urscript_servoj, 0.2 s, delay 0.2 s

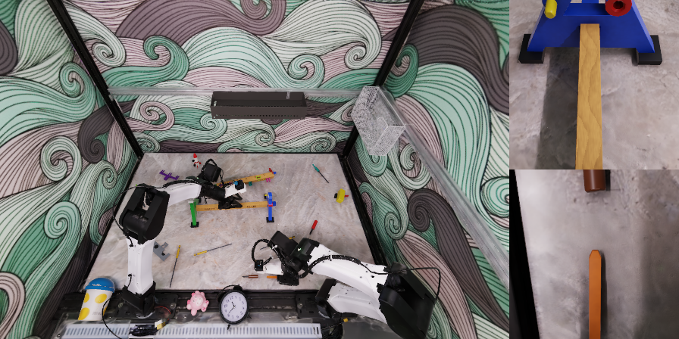R joints 50 64 29 -47 -8 -36, 94 -156 38, 0 20 -98, 100 -5 -1, 31. L joints -24 121 80 -20 43 50, 385 4 71, 4 -77 -64, -100 -6 1, 36. Camera -134 -53 896, 65 -1 -76, 0 -100 1
servoj([0.8792, 1.1194, 0.5046, -0.8139, -0.1371, -0.6347]) # right
rq_move(171) # right
servoj([-0.4102, 2.1152, 1.4008, -0.3577, 0.7531, 0.8810]) # left
rq_move(157) # left

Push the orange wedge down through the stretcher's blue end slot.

servoj([0.8957, 1.1676, 0.4442, -0.6915, -0.1286, -0.6053]) # right
rq_move(172) # right
rq_move(156) # left
